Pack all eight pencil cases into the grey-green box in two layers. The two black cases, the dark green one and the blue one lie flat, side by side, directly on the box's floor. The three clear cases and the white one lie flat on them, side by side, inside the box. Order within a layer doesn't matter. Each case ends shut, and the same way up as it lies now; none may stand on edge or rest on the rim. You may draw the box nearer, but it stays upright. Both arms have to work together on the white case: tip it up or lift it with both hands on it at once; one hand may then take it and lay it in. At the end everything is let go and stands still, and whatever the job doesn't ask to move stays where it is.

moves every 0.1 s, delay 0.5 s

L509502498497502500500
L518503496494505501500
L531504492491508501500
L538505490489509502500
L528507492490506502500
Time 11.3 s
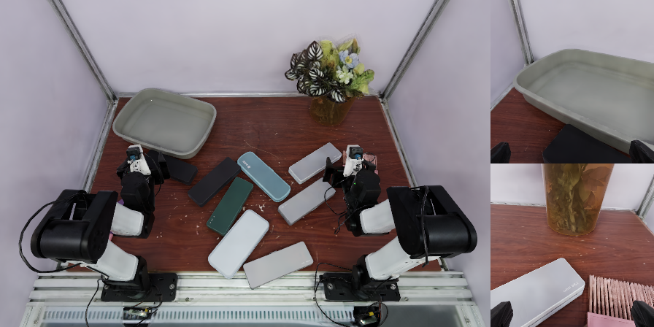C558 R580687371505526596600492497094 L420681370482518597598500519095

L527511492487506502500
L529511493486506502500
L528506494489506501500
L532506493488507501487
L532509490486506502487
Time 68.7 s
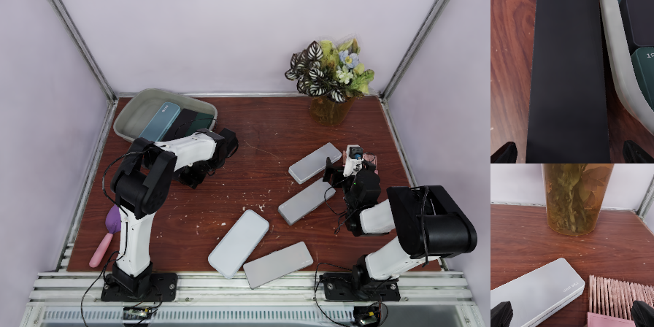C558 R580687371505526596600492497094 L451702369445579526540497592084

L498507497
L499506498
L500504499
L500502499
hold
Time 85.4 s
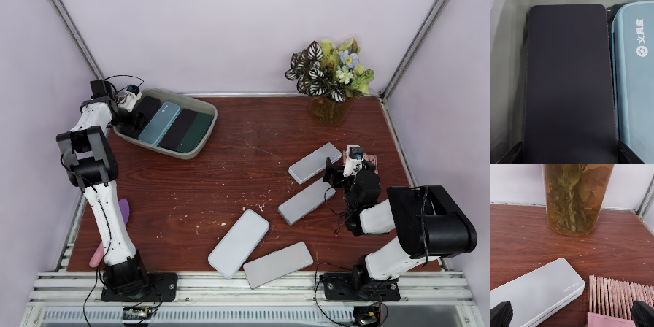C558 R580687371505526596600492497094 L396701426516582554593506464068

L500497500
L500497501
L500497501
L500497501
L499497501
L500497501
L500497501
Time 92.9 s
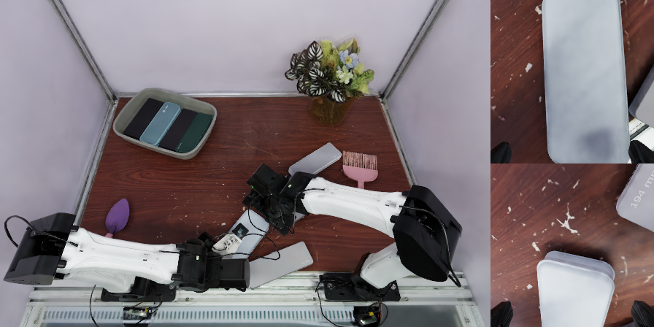C558 R511695326475595516579530446094 L484692297517588544575517437094

R496501490494501499500 L496501501506498506500
R496501491495500499500 L495501502506499506500
R499501492495500499500 L494500505506498506500
R500501493496500498500 L493500506506498506500
R501501494497500498500 L493500507506499506500
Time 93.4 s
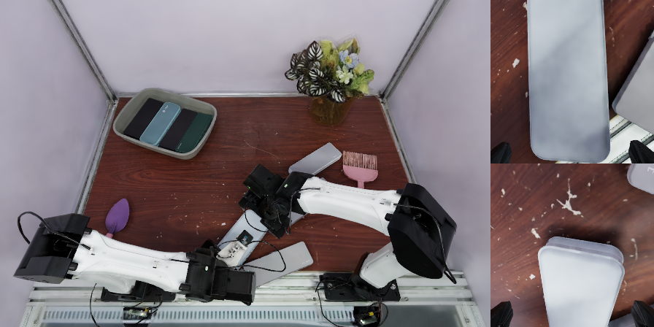C558 R508695323471595510576529443094 L486693293517588544576517437094

R501501495497500498500 L493500507506499506500
R501501495498500497500 L492500508506499506500
R502501495498500497500 L492500508506499506500
R502501496498500497500 L493500506505499506500
R503502497 L495500504504500504500
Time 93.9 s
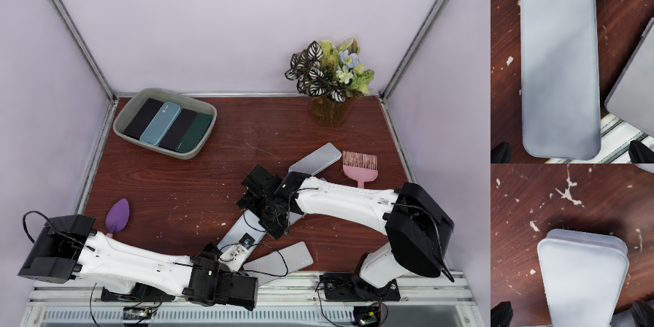C558 R507695322470595507576529441094 L487693291517588544577516438094

R503502498 L497499503502500502500
R502501499 L498499502
L499500501
hold
hold
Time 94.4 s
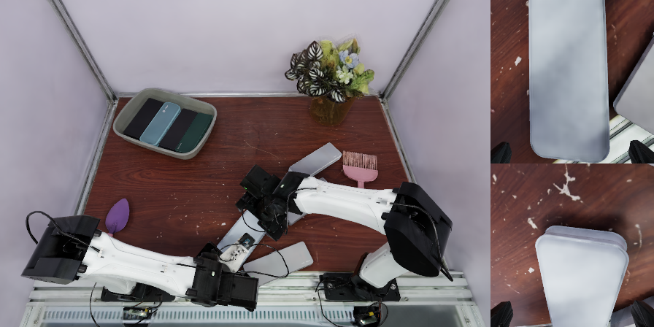C558 R506695321470595506576527441094 L486693292513587547576521439094

hold
R499509501 L500509500
R499518501 L500518500
R499527501501499501500 L499526501500500500500
R501531500 L498530501
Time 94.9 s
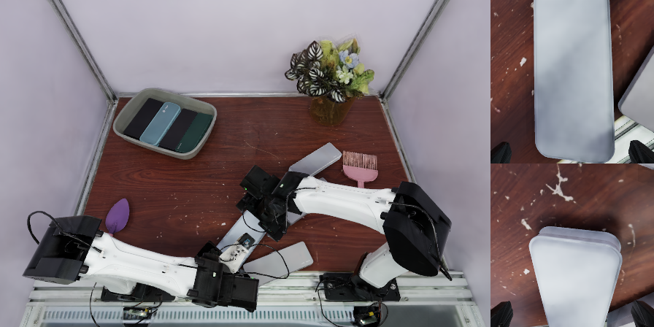C558 R507696320472596505576525440094 L486693293512586549576524440094

R501526500 L500526501
R499515501 L502516501
R498507502 L503509501
R497504503 L499506503
R496505504 L493506506
R494505505499499499500 L489506508
R492502507 L489504508
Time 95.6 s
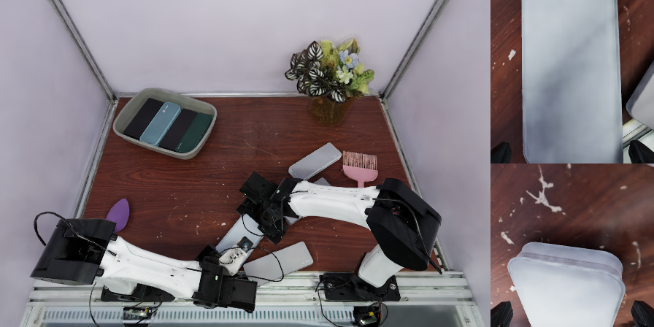C558 R507704320473596505576524440094 L485701293511586549576525440094

R493499506 L494501505499500498500
R497501504497499496500 L496502503497501495500
R500503502494499492500 L497504502494501492500
R500505502491499489500 L497506501491501489500
R503506500490499488500 L499507499488502487500
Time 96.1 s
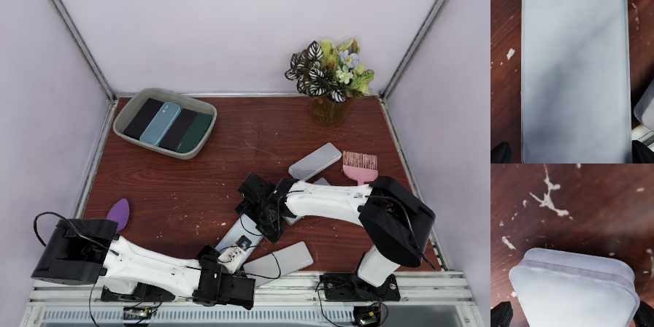C558 R505705322472596505576525440094 L483702295511586549576525440094

R506506498489499486500 L501508497487503487500
R508506496488499486500 L503508495487503487500
R509505495491499489500 L506506494490504490500
R511503494493499493500 L507504493493504493500
R511502494495499496500 L508503493495504495500
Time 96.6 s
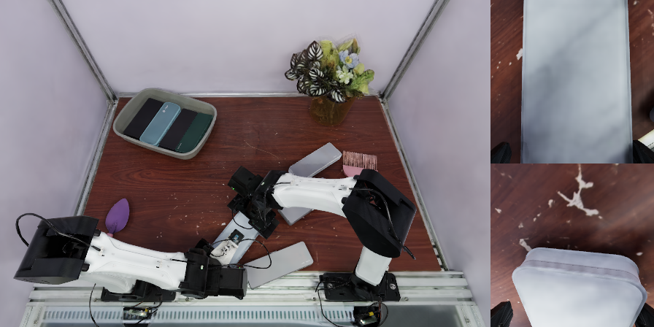C558 R501705324478598501577518439094 L481702297517587547579516441094

R509502496497499497500 L506503494496503497500
R507502497497499498500 L504503495497503497500
R507502498498499498500 L504503495497502498500
R506502498 L503503496497502498500
R505502499 L503501497
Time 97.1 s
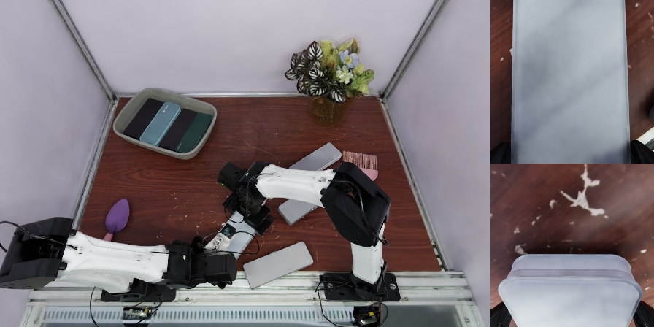C558 R500707324489599492579504439094 L480704298526588538580502440094

R503502499 L502501498
R502501500
R501502499
R501501500
hold
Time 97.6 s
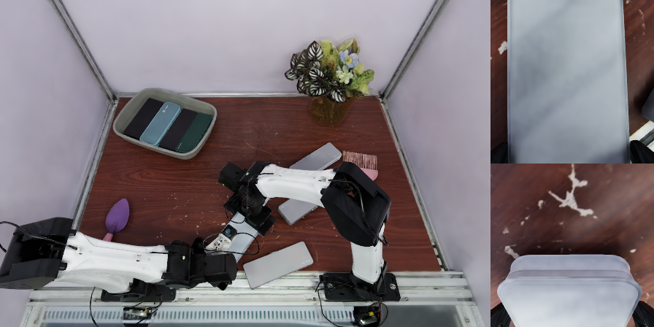C558 R502707324491599490580502440094 L481704297529589536579499439094

R501501500500501500481 L499500501501500500481
R501501500500501500481 L499500501501500500481
R500501500500501500486 L499500501501500500485
R500501500500500500486 L499500501501500500485
R500501500500500500486 L499500501501499500485
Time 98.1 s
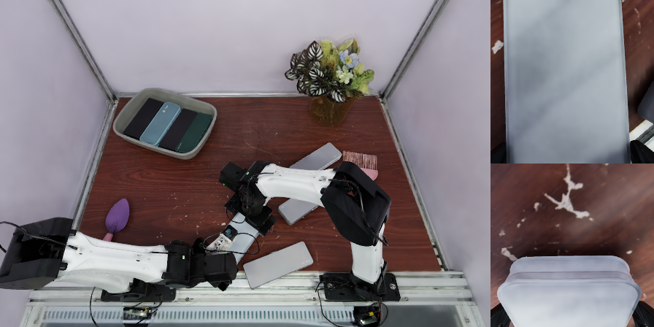C558 R502707324491599490580501440094 L481704297530589534579498438094

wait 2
R500497500 L499496502
R500493500 L499492501
R500484500 L499482501
R501474500 L499473502
R502466500 L500466502
R505461500 L503462502
R506466500 L503467502
R506471500 L503472502
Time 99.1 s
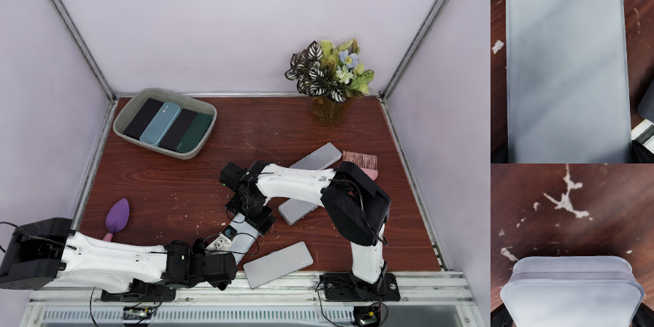C558 R502707324491599490580501439090 L481704297530589534578498438090

R505480500 L503481502
R505484500 L503485502
R505487500501501498514 L503488502
R505488500501501498506 L503489502
R505488500501501498505 L503490502
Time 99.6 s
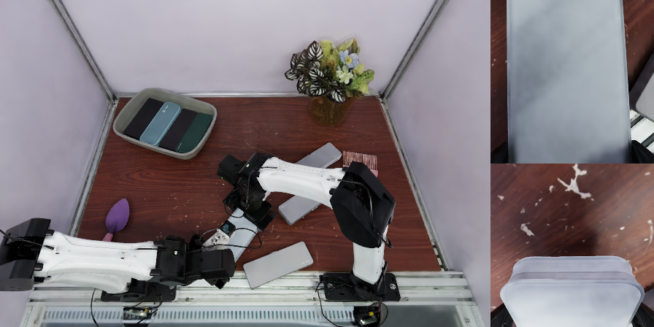C558 R501698324490599488580501440090 L480695296529589534579498439090

R504489501 L504490502
R503490501 L504491502
R502492501 L503494502
R501485501505501505500 L502497502
R500479500507500509500 L500499502
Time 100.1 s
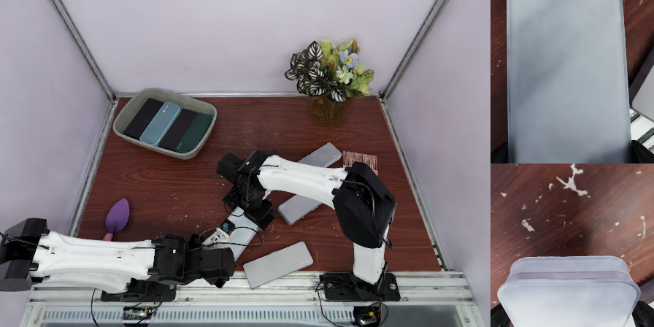C558 R501696323491599488580500440094 L480693296529590534579498438090

R508472493511500514500
R514470487512500517500 L499502500
R510480490510500513500 L499502500
R512489496509499511500
R518498501508498509500
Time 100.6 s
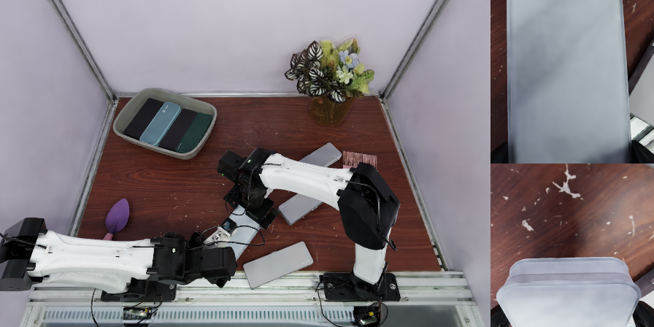C558 R503693324491599490580502439094 L481691297530589535578498438090

R525504498506497507500 L501502498
R529500506507494504500 L499500507
R528498513507491500500 L498498516
R528502514505490497500 L497497521499500500490
R533505514504489494500 L498495526498501499490
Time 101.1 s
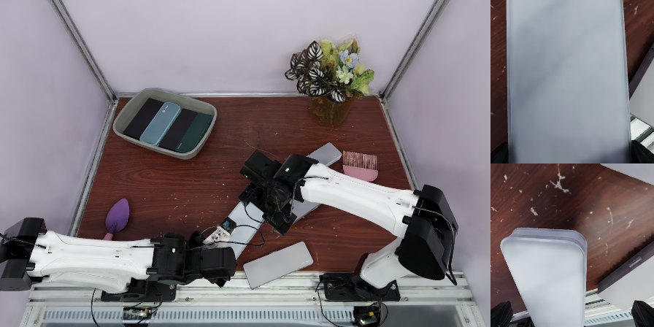C558 R511682319477597502577520439094 L481690297529589536579499439090

R536506513504488494500 L500494530498502498490
R535505513504488494500 L502492531498503497490
R536505513504487494500 L505489533499505496490
R537505513504486494500 L508486535499506495490
R535505513504487494500 L510485535499506495490
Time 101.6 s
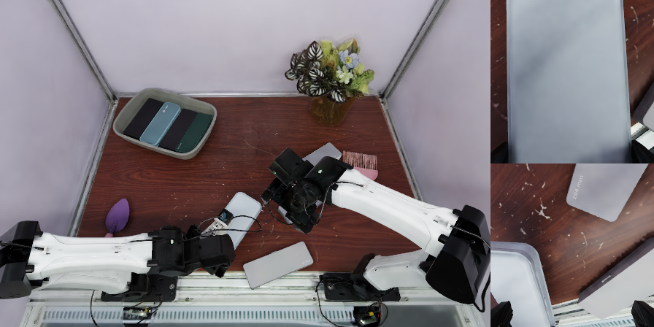C558 R525680321476597507578523442094 L479690303526589538582500443090

R536505513504487494500 L510486536499506495490
R536504514504486494500 L510487536499507495490
R535505514503487494500 L510488536500506494490
R535505515504486494500 L510487538500506494490
R535504516505486494500 L511486540500506494490
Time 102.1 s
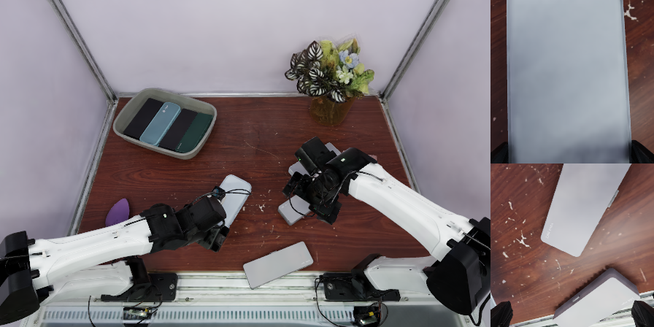C558 R542679327483598509583519448094 L474689318523590538586499449090

R534503517505486495500 L511486540501505494490
R535503518506486494500 L510485541501505494490
R536502519506486494500 L509486541501504493490
R533502520506486495500 L508486540501504494490
R534501522507486495500 L506487541501504494490
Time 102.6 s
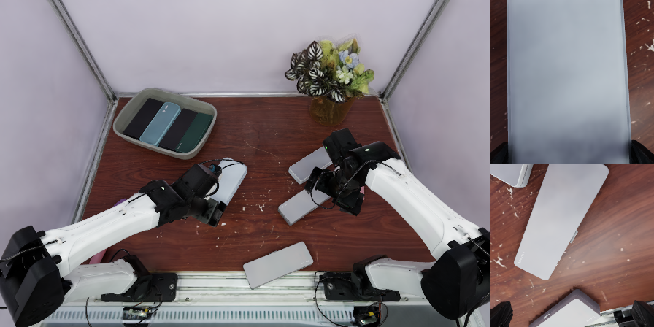C558 R558679331490599510588513454094 L472686333522591536587498451090

R535500525508485495500 L505486541501504494490
R534500527508486495500 L504487540501503494490
R535499530508486494500 L500488538500503494490
R536499532509486494500 L497490537500504495490
R536498532509487494500 L495491534499504495490
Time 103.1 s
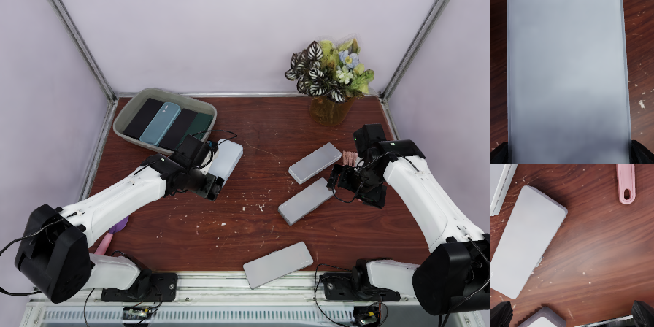C558 R574679335496599512592508462094 L470683349522590536589496454090

R535498531509487494500 L491495533499503495490
R533498531509487495500 L488497532499503494490
R530499529509488495500 L488499530499503494490
R519499525508490497500 L486501531499502494490
R508499522507491498500 L486501532500502494490
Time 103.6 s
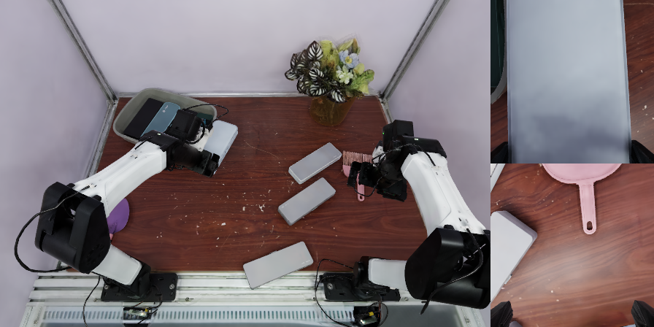C558 R589679339501599515595504470094 L466679366523589538591495458090

R502499520506493499500 L487501530500502494490
R501500519506495499500 L486501530500502494490
R501500518506496500500 L489501528500502494490
R501501517506496500500 L491501526500502493490
R501500515505497500500 L494502522500503494490
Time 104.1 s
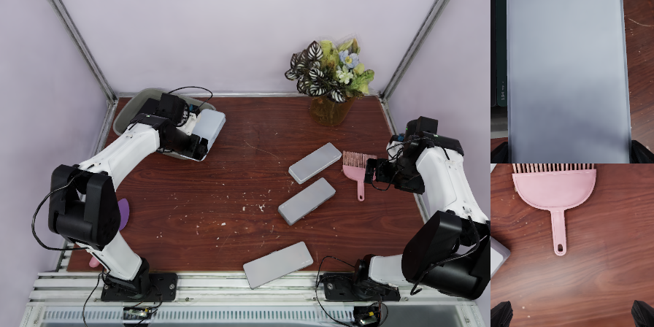C558 R601679343505598519597499477094 L456679378522590538593493463090

R499499511504498501500 L500501515501504494490
R498499507503499501500 L503503511501504494490
R499499504 L505505509501504494490
L505507510501504494490
L505508512502504494490
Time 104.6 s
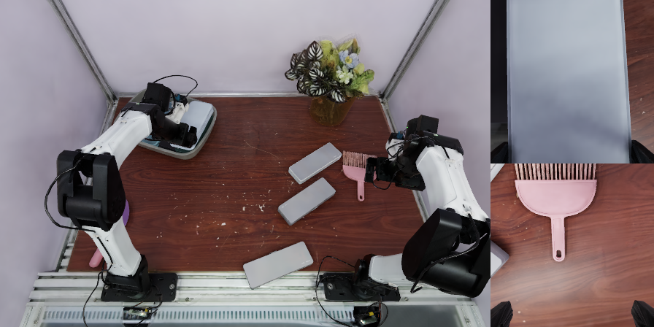C558 R601679345506598521598498480094 L448681389521590539594491468090

L505506513503504495490
L505504514503504495490
L505505513503504495490
L505504513503504494490
L506500512504504494490
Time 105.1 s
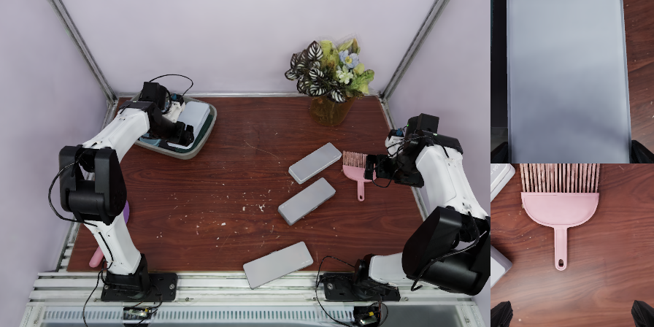C558 R601679348505597525598500482094 L444683391522590537595490469090

L508498511504504494490
L509497510504504495490
L509497509504504495490
L509498509503504495490
L508498508503504495490
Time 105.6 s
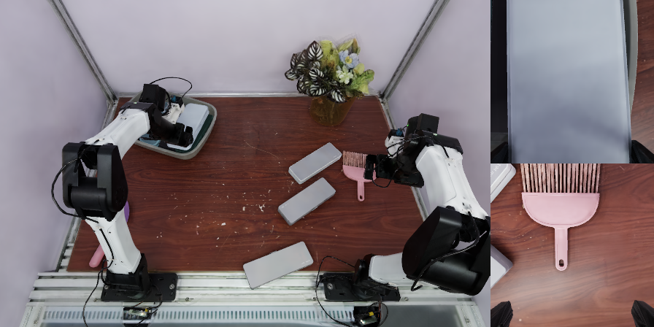C558 R601679348505597525598500482094 L443686392522591536595490470090

L506499506502503496490
L503498503502502498490
L501497502
L500498501
hold
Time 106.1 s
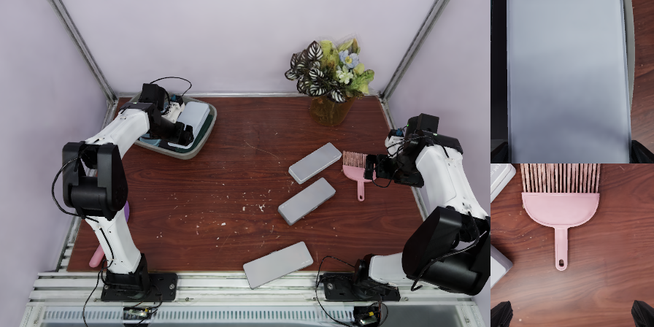C558 R601679348505597525598500482094 L444686394524589537594488468090

hold
hold
L499507501500501500490
L500515502501502500490
L500523501
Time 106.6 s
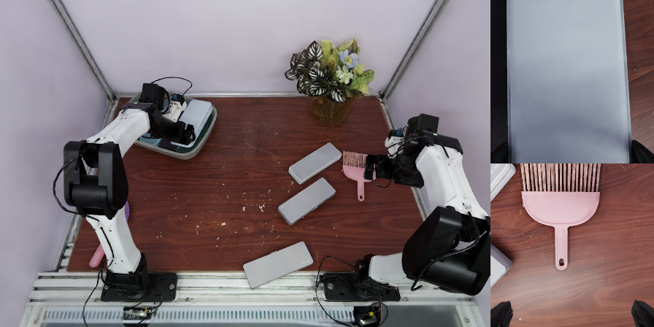C558 R601679348505597525598500482094 L445686395528588538593486465090

L500531499
L501532495
L500528495
L500519495
L501514495
L501512494
L502512494
L502512494497501500514
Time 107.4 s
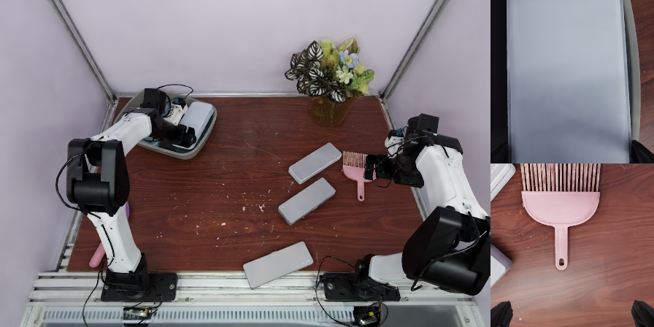C558 R601679348505597525598500482094 L445692397528587540592487464090

L502512494497501500505
L501511494
L501510492497501500500
L500508492497500500500
L500508491496500500500
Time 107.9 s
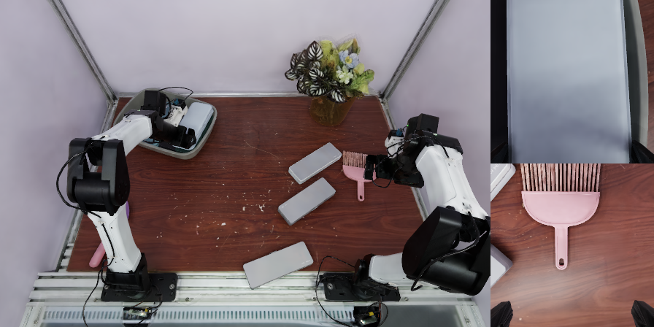C558 R601679348505597525598500482094 L445693397528587541592487464090

L500495490495500500500
L500483490495500500500
L507467486495501500500
L514452483496502501500
L525455479498503501494
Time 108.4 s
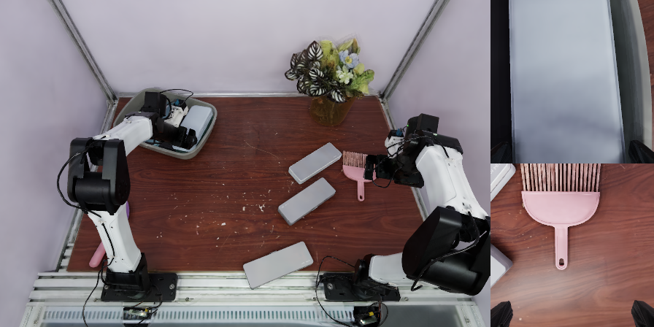C558 R601679348505597525598500482094 L445694398529586542592488462094

L534462475500505502494
L533475474500505502500
L530488473499503503500
L527495472498502504500
L524495475499501504500
